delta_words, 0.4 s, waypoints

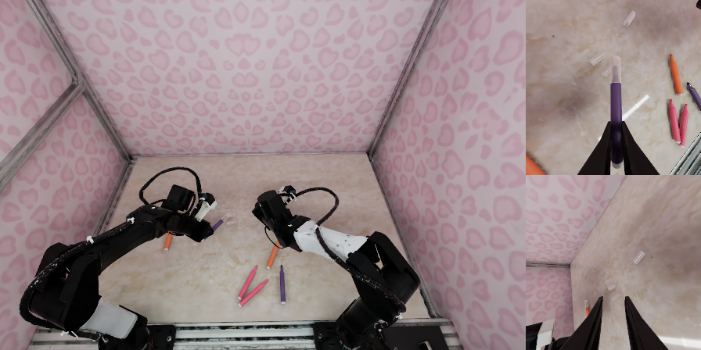R -10 748 483, -33 60 73, 65 70 -28, 30. L -189 791 414, 44 86 25, 80 -25 -55, 14. Camera 881, 0 77 64, 100 1 0

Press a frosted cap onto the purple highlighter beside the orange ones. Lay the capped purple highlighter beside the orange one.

R down 36 away 14 tipaway 2 ccw 42 tipright 30 open 5 L left 107 down 43 away 2 tipaway 8 ccw 35 tipleft 12 close 6
